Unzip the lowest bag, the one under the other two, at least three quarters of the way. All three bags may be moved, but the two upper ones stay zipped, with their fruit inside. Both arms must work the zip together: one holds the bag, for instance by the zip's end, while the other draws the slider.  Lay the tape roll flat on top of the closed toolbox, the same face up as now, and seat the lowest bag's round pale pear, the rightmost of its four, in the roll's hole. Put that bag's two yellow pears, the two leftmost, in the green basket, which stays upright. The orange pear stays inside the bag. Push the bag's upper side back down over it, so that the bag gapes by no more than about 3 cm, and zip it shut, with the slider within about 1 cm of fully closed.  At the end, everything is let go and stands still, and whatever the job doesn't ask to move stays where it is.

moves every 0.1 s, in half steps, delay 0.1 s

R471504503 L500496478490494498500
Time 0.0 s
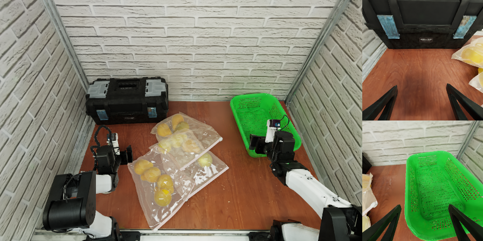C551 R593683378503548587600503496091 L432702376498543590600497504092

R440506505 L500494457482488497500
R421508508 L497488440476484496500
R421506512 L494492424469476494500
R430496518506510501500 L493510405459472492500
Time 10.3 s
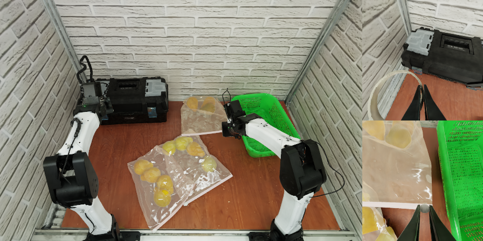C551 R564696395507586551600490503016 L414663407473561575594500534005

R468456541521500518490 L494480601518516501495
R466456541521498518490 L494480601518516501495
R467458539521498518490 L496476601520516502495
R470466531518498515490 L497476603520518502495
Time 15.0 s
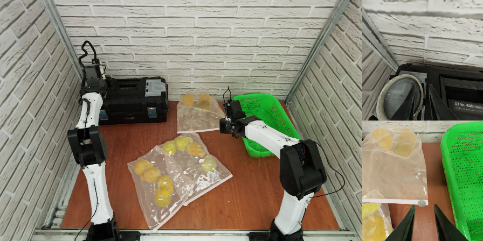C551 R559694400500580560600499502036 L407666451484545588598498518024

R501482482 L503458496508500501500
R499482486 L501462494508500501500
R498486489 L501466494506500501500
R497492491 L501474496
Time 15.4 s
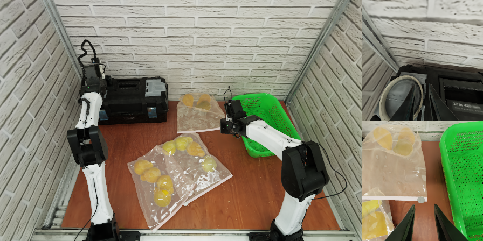C551 R560693399500580559600498503036 L407663450484543589598498518024

R499496492 L500492498
R499496492 L500510500
R499496494 L500518502
R499494496 L500518502
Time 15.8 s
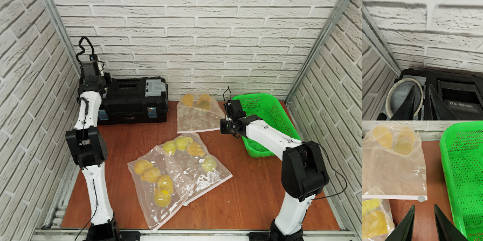C551 R560693398500581559600497503036 L407658450484541590598498518024

R500496498 L500516502
L500516502
L500516502
L500516502
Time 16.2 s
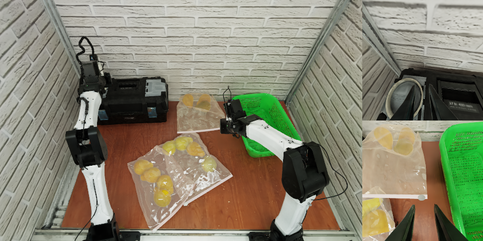C551 R560692398501581559600497502036 L407658450484541590598498518024

L500516502
L500516502
R495502471 L503504482
R488502441 L504490464
R484504418 L505478448
R484508410 L510444435506500501507
R488514412 L509416428514500503507
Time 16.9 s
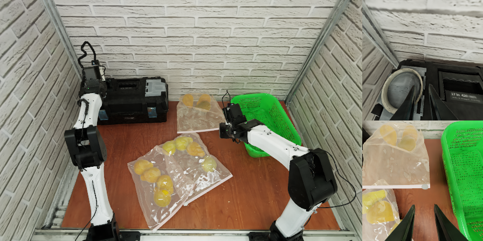C551 R557689389500580560600498504036 L408665445485548586598498518026

R493520413 L509408428518500503500
R494522411 L511422427517500505507
R494520409496504497500 L514446421513500504507
R496522410494506497500 L515466419510500502500
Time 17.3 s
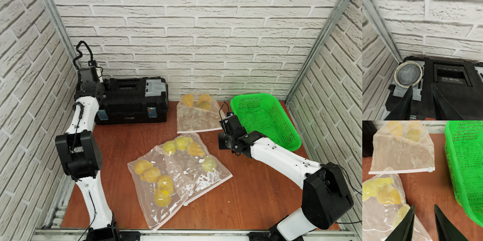C551 R553688376498579561600499505036 L411657434485546587598498518036

R498524408494506497500 L521470420510500502506
R500526409495506495500 L526468421514500503506
R503528407493506495500 L530466422514498503500
R503526407493508493500 L538466428516506499500
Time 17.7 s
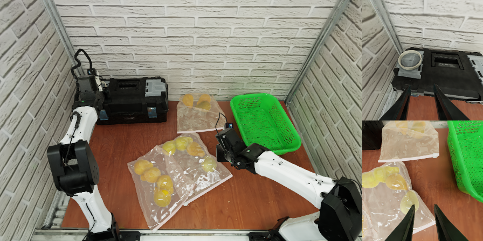C551 R550688362496579562600500506036 L414658420485547587598498518043

R505528407493508493500 L549466434517514495500
R508530412493508493500 L550472438518518493500
R510534414494510491500 L561476442518522491500
R507536418494510491500 L575478445518528489500
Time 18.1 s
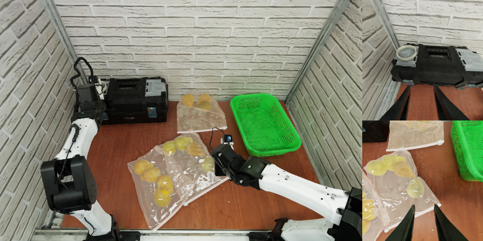C551 R546687348495579562600501507036 L420657409491544589599496512043

R506538424494510489500 L578480449519530487500
R503542427498502489500 L580480450519532485500
R500544431502496490500 L582480450519532485500
R500546435504490491500 L580482450517530485500
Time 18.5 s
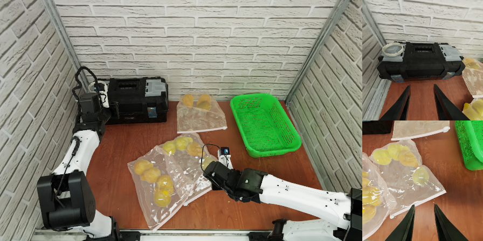C551 R542689335493579561600502509036 L431657400506540591600491497043

R492546442505486493500 L585482448517532485500
R483548448509482494500 L583484446517532483500
R476548453511478496500 L579486445515530482500
R469550456511476498500 L581486446515532482500
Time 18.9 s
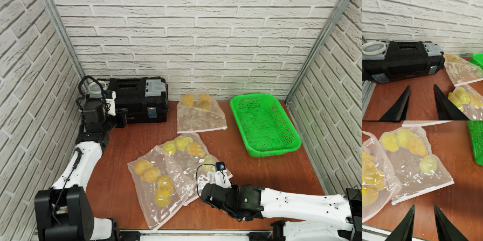C551 R538694324487578561598500521036 L443658392523535591597485481043

R465550459513476498500 L581486444515532482500
R464550463513476498500 L579486445515530484500
R460556462513472496500 L554486461512522488500
R462556463513472496500 L530484479512512492500
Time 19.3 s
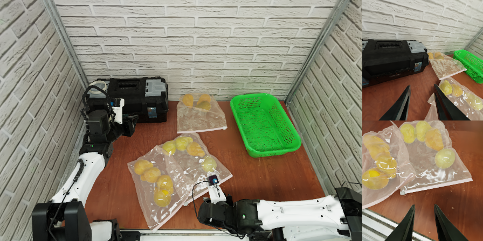C551 R531699316475575562594502535036 L454658384539530587592479466043

R464554465513474496500 L512486490509506494500
R477540480511482496500 L508490491507502495500
R482534487511486496500 L504492491505500495500
R488532490511486494500 L502494490505500495500
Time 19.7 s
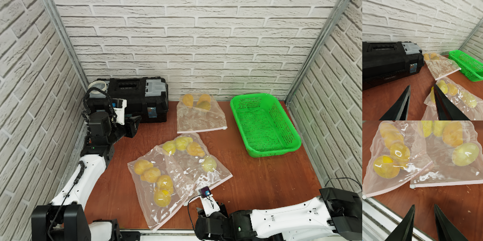C551 R524705310466572560588503547036 L456657383542527586590479462043

R490538486512486492500 L501494492
R496540487510486490500 L501494496
R499536492510490492500 L502494500
R501532494510490492500
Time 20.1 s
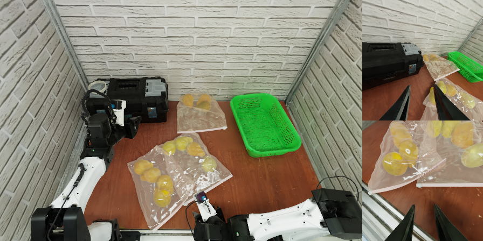C551 R520706308460570560585503553036 L457656382543524587590478462043

R503532494508492491500
R505534495508492489500
R505536495508492489500
R511534498508494489500
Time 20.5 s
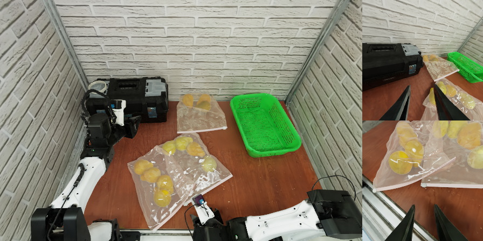C551 R518707306457568559583503556036 L457656383543524587590478462043

R514532501506496489500
R517528505506498489500
R517528505506498487500
R519528506506498487500
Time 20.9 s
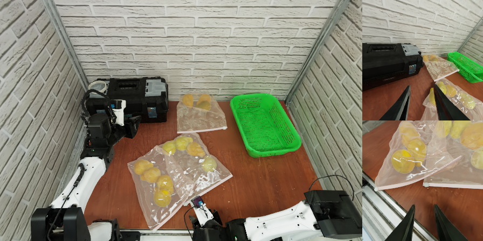C551 R517708305456568559582503558036 L457656383543524587590478462043

R519528506506498487500
R517524505506498489500
R509514504503500492500
R504504503
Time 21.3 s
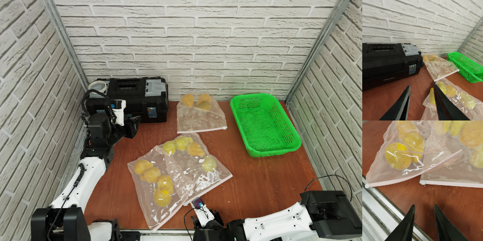C551 R519711306459569560581498559036 L457656383543524587590478462043

hold
hold
hold
R486504512500506502500
R473512526500514502500
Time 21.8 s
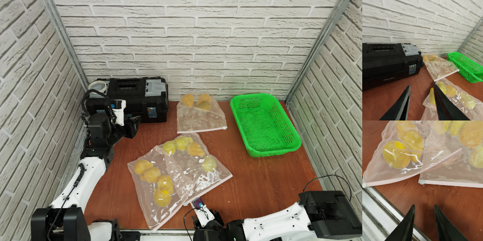C551 R519712306459569561581496558036 L457656383543524587590478462043

R459514535500518502500
R450508540499522506500
R450502538498518510500
R459504533498516510500
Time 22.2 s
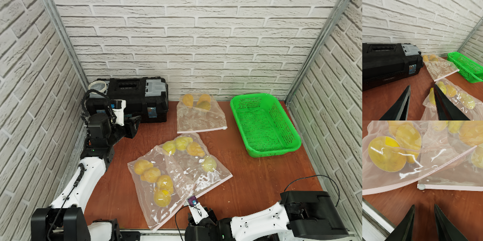C551 R515716310466570563585493553036 L457656383543524587590478462043

R473502524499510508500
R478504520499506508500
R478502518499504508500
R480504519499504508500
